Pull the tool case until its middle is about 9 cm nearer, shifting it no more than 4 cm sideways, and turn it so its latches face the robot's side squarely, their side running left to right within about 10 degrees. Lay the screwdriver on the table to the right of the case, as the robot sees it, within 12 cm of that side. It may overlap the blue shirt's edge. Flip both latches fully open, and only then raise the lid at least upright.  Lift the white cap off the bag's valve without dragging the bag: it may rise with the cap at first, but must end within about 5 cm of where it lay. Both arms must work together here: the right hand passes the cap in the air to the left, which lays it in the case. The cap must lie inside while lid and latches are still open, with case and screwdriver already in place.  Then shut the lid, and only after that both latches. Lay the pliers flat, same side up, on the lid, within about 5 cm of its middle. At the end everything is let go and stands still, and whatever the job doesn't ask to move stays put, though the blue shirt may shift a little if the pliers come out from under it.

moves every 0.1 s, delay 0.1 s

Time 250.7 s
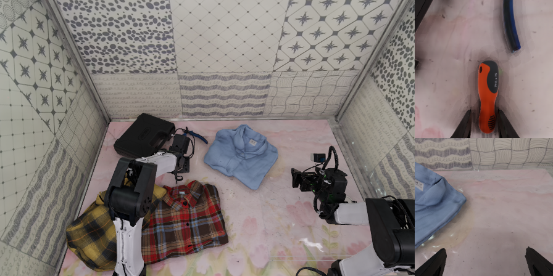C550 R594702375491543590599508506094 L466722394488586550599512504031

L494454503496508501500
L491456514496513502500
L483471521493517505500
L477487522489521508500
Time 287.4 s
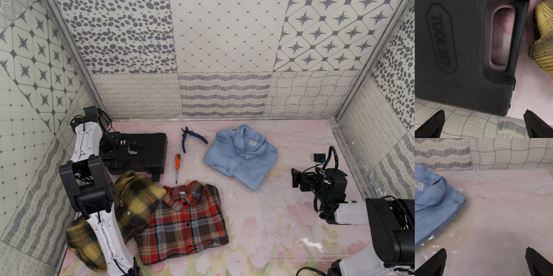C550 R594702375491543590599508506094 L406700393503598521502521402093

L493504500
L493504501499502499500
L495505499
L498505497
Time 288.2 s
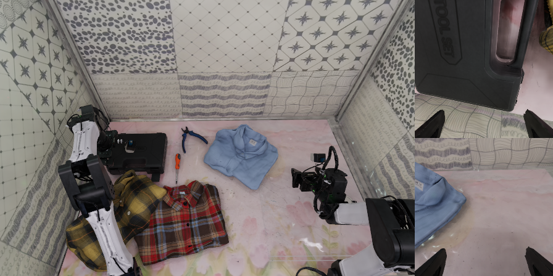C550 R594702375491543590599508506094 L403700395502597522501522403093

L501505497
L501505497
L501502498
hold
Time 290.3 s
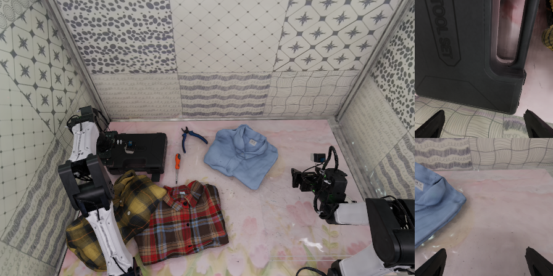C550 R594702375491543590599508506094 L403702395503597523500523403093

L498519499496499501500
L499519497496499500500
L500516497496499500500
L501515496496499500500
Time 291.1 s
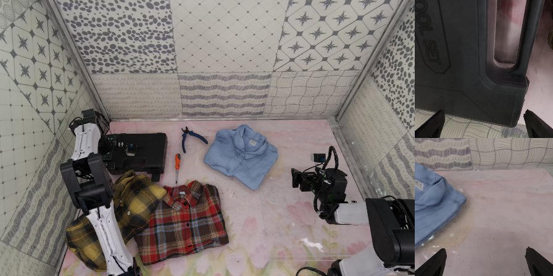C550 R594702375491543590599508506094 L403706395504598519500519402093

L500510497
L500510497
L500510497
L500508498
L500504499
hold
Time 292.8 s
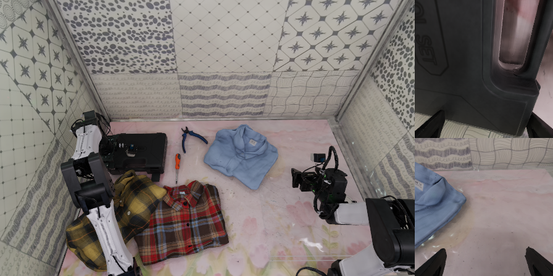C550 R594702375491543590599508506094 L402709396502598521501521402093

L502506502
L503511501
L505521495496501497500
L507531490493501496500
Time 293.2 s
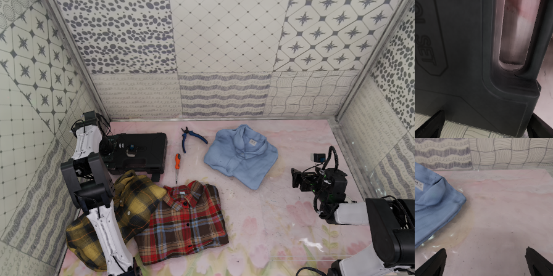C550 R594702375491543590599508506094 L402709396502598521501521402093

L507533489492501495500
L508539485489501495500
L509544481487501494500
L510548479486501493500
L510551477485500493500
L511552477485501493500
L512553474483501493500
L512555471482500492500
L512556468480500492500
L512557467479500492500
L513557465478500492500
L513558463477500492500
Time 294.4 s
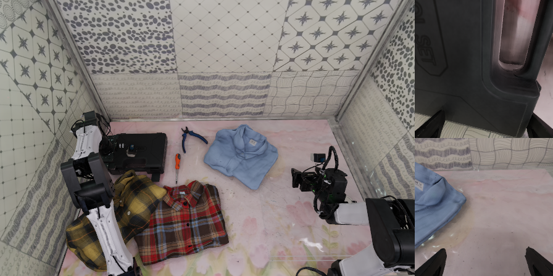C550 R594702375491543590599508506094 L402709396502598521501521402093

L514557463478500492500
L514557463478500492500
L513556464478500492500
L513556464478500492500
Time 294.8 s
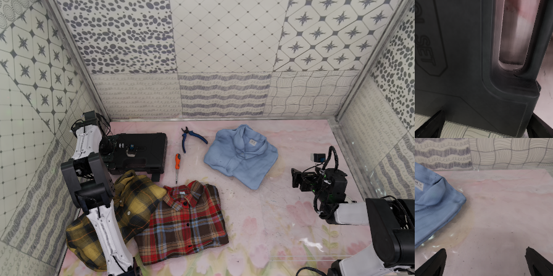C550 R594702375491543590599508506094 L402709396502598521501521402093

L513556464478500492500
L514557463478500492500
L513556464479500492500
L513556464479500492500
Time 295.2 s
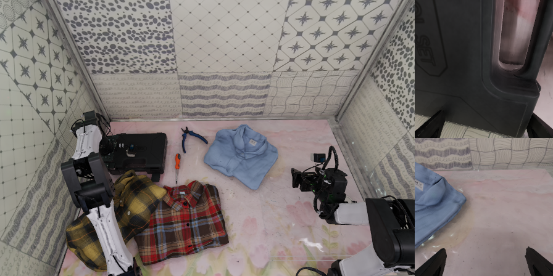C550 R594702375491543590599508506094 L402709396502598520501520402093

L513555464479500492500
L514555464479501492500
L514555464480501492500
L514555463480500492500
L514555463481500492500
L514555463481500492500
L514555464481501492500
L514554466482501492500
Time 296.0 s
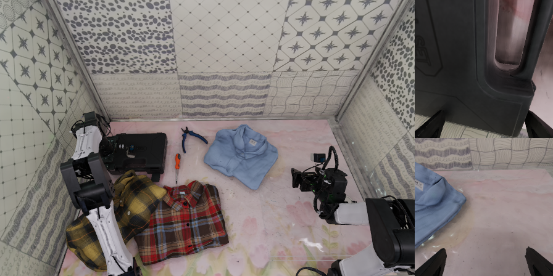C550 R594702375491543590599508506094 L402709395502598520501520402093

L514553468483501492500
L514553470484501492500
L514553470484501492500
L514553471484501491500
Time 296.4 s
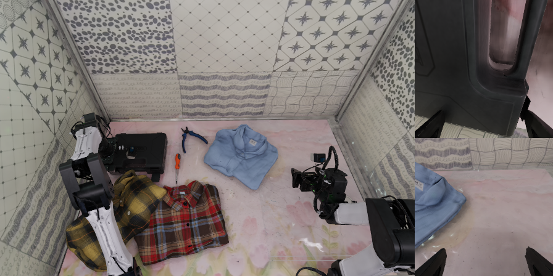C550 R594702375491543590599508506094 L402710394502598520502520402093

L514553471485501491500
L514552471485501491500
L514552471485501491500
L514552472485501491500
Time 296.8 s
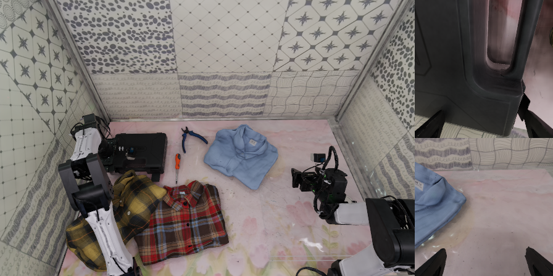C550 R594702375491543590599508506094 L402710393502598520502520402093

L515551473486501491500
L515551473486501491500
L515550474487501492500
L515549475488501492500
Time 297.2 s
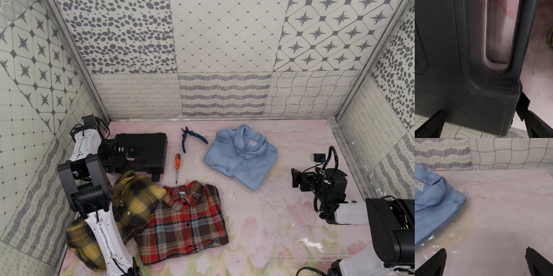C550 R594702375491543590599508506094 L402710392501598521502521402093

L514548477489502492500
L513546478491502492500
L513545480492502492500
L514543482493502492500
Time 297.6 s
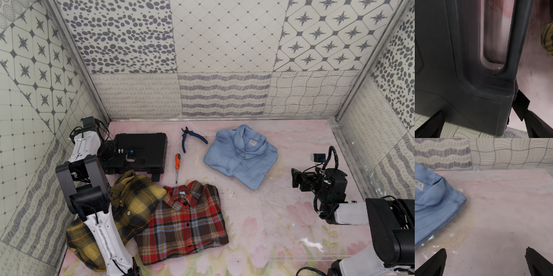C550 R594702375491543590599508506094 L402710391501597524503524403093

L514542485494502492500
L513541485494502493500
L512539485494502494500
L512537485494502495500
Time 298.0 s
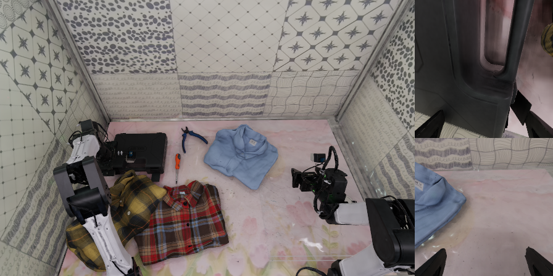C550 R594702375491543590599508506094 L402711391503596529503529404093

L511533485496502495500
L511529485498502495500
L511526485500502496500
L510522486501503496500
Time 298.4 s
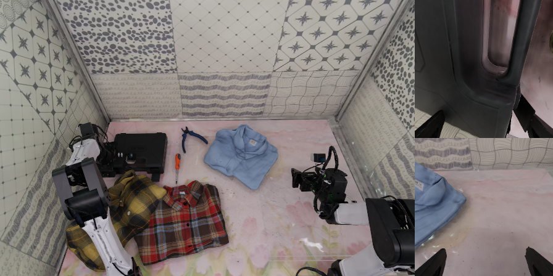C550 R594702375491543590599508506094 L402712392503593536503536407093

L510517487502503496500
L509512488503503496500
L509507490505503497500
L509502491506503497500
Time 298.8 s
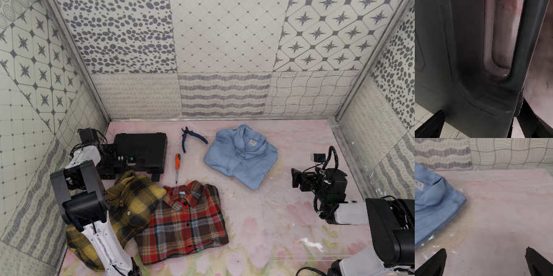C550 R594702375491543590599508506094 L402713392502589545503545411093

L510498492507504497500
L508493494507504497500
L506490493506503498500
L504487493504503499500
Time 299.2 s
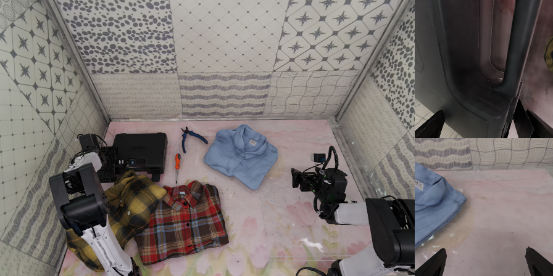C550 R594702375491543590599508506094 L403713391503586551503551414093

L502482489504502500500
L500478485505502501500
L499471491505502501500
L497463500506502501500
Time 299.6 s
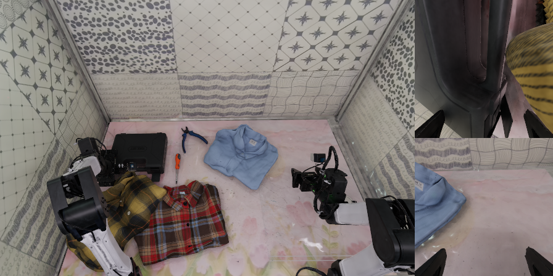C550 R594702375491543590599508506094 L404713387503586551503551414093

L498467513506503501500
L498472518506503501500
L499477519506503501500
L501484517505503501500
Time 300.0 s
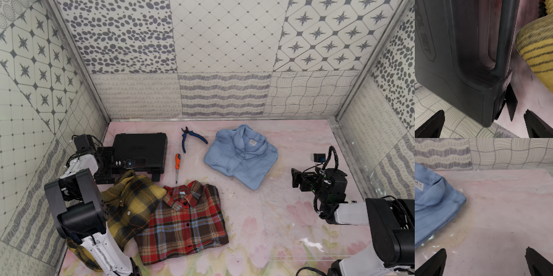C550 R594702375491543590599508506094 L402707388502585553503553415093

L501490514503502500500
L502493514503502500500
L502493515503502500500
L502493516503502500500
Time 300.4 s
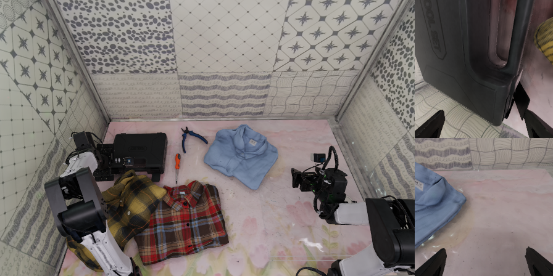C550 R594702375491543590599508506094 L402706390502584553502553415093

L502492516503502500500
L502492515504502500500
L502492512504501500500
L502492511504501500500
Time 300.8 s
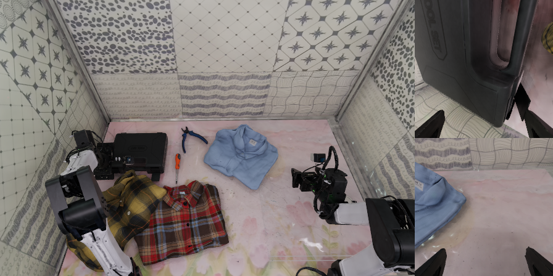C550 R594702375491543590599508506094 L402706391503585553502553415093

L502492511504501500500
L502492511504501500500
L502493511504501500500
L502493509504501500500
L501494507503501500500
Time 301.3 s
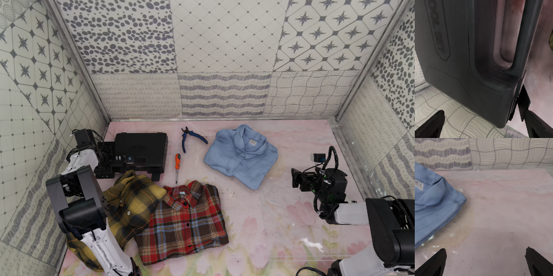C550 R594702375491543590599508506094 L402706393503584554502554416093

L500496504
L499496503
L499497502
L499498500
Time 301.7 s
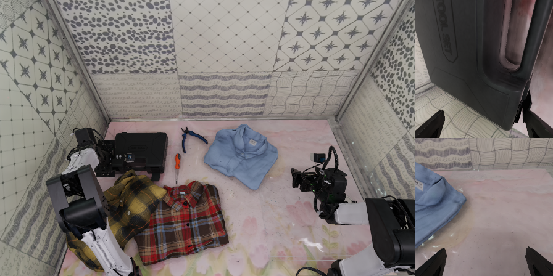C550 R594702375491543590599508506094 L403705394503583556501556417093

L499501497
L499503495
L499503495
L499502496
L500502496
L500502496
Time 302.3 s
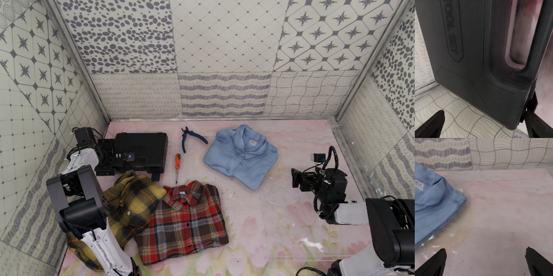C550 R594702375491543590599508506094 L403704395504582557501557418093

L500502497
L500501498
hold
hold
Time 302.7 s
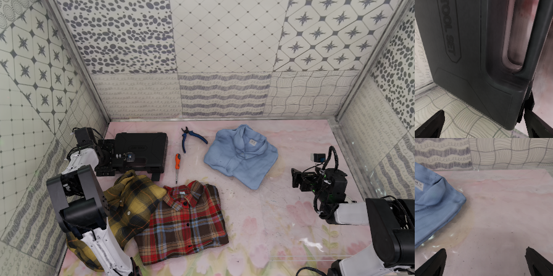C550 R594702375491543590599508506094 L403704395504583556501556417093

L498501501501500501500
L497501504503500502500
L497506503504500502500
L498512502504501502500
L499516497504501501500
L501519491503501500500
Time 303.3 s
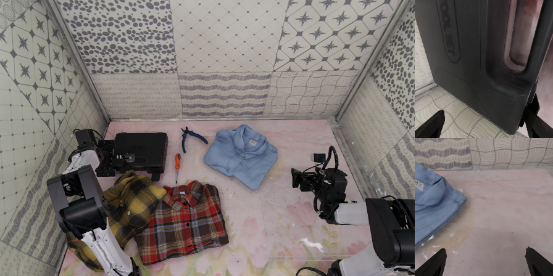C550 R594702375491543590599508506094 L402706395503581559500559419093

L502525482
L502527477499500498500
L503525474497499497500
L504527471494499497500
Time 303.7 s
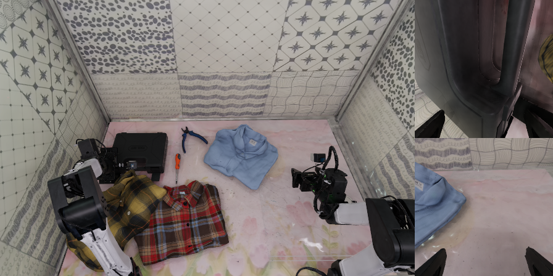C550 R594702375491543590599508506094 L403713392503580560500560420093

L505526466488498496500
L506527460482498495500
L507511459476498495500
L507494458473498495500
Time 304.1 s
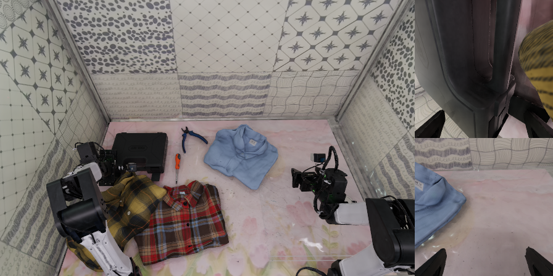C550 R594702375491543590599508506094 L403713389503580561500561420093

L505476470472498497500
L502458487476499500500
L498456506487501502500
L500470515493502501500
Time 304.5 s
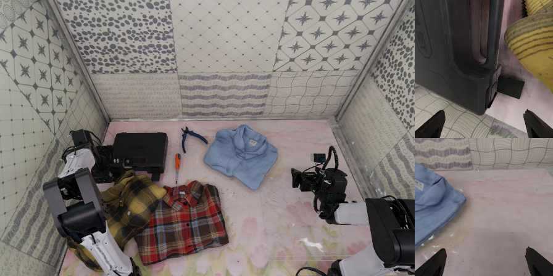C550 R594702375491543590599508506094 L402702386503589545502545410093

L503498503493501499500
L503510496492500498500
L503510494494500499500
L502505497497500500500
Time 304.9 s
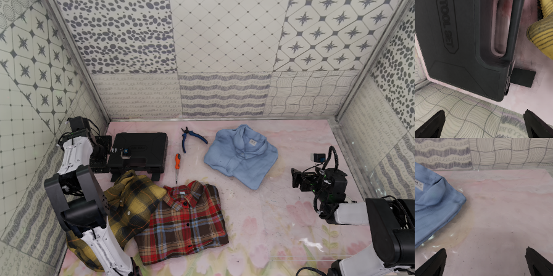C550 R594702375491543590599508506094 L402697389503591541501541409093

L501502500
hold
L501501501
hold
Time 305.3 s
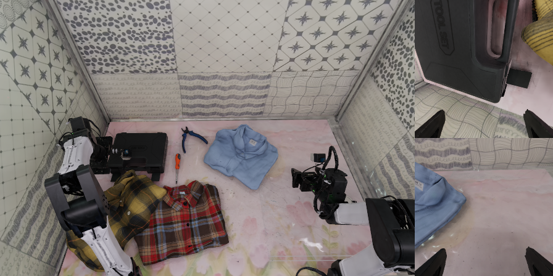C550 R594702375491543590599508506094 L402698388503592539501539408093

hold
hold
hold
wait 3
R497505496495501501470 L501500502501498498500
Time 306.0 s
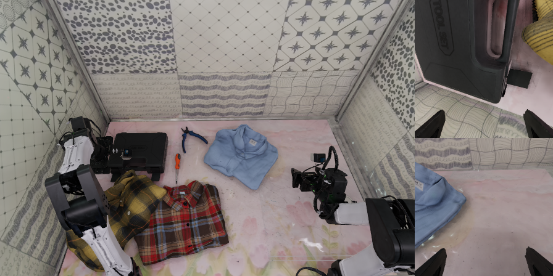C550 R594702375491543590599508506094 L402698389503592539501539408093

R494509492490502502470 L501499503502496497500
R483501490486502507460 L501500503503490493500
R472488492486502510470 L501500503504485490500
R467476496488503513460 L502501503504483489500
